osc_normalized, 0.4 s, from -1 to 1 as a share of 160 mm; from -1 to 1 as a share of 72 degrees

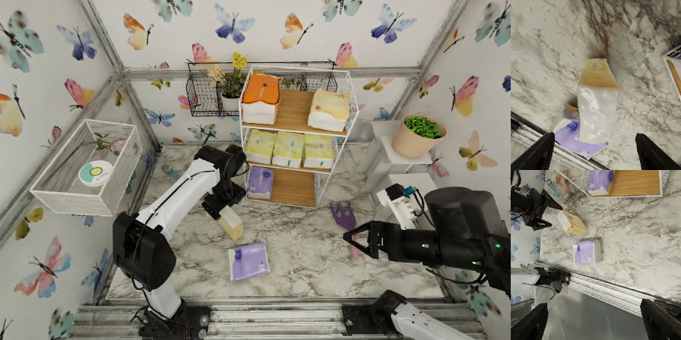R 125 -174 333, 39 57 -72, 12 -81 -57, 89. L 294 157 164, 0 0 -100, 71 -70 0, 78. Camera -51 62 797, 63 0 -78, -1 -100 0

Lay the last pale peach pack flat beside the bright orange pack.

[0.000, 0.000, 0.000, 0.000, 0.000, 0.000, -1.00, -0.020, -0.020, -0.262, -0.005, 0.002, -0.020, -0.76]
